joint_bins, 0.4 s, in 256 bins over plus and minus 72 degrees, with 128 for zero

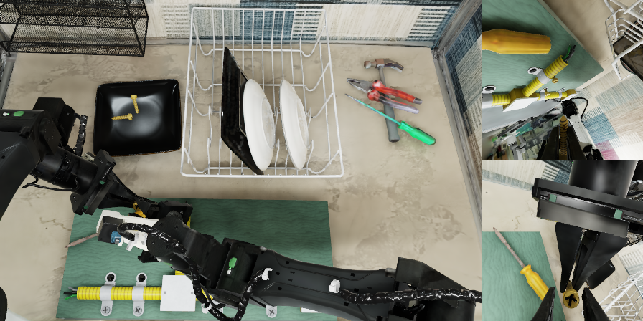R joints 70 100 65 10 21 -27, 240 149 189, 63 66 -42, 75 -39 53, 28. L joints -4 97 78 -81 46 -42, 263 166 173, -18 -71 -68, 72 -56 41, 7. Camera 14 -6 881, 42 -3 -91, -3 -100 2

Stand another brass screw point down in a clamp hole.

128 128 128 128 128 128 0 128 128 128 128 128 128 0
